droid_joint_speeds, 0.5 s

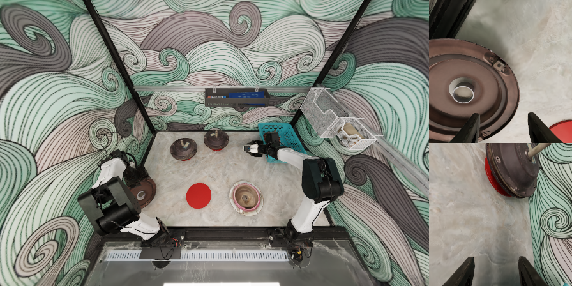R joints 6 110 70 -5 -29 -81, 481 -169 114, 56 55 -61, 76 -5 65, 46. L joints 36 93 67 -60 9 -4, 257 456 99, 15 -9 -98, 61 -77 16, 55. Camera -55 60 795, 65 0 -76, 0 -100 0

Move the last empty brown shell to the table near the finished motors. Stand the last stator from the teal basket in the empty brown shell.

[-0.16, 0.01, 0.15, -0.25, 0.13, 0.34, 0.49, 0.18, 0.08, -0.03, 0.00, -0.19, 0.05, 0.38]
